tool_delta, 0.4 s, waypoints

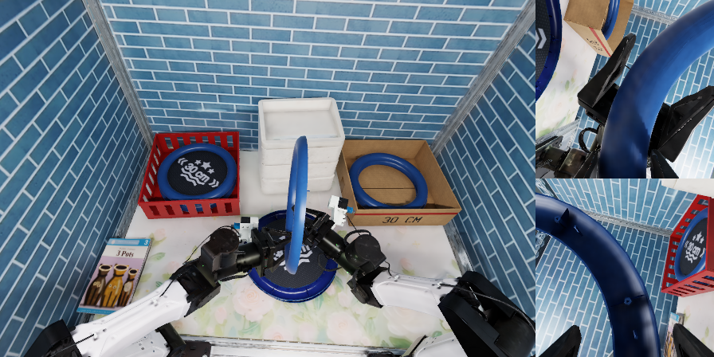R 89 628 376, -75 -16 64, 2 96 27, 71. L 67 636 300, 90 17 40, 5 -95 31, 36. Camera 885, 2 79 62, 100 -3 0

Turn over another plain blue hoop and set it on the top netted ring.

R504514480487494497501 L505496497502501504495
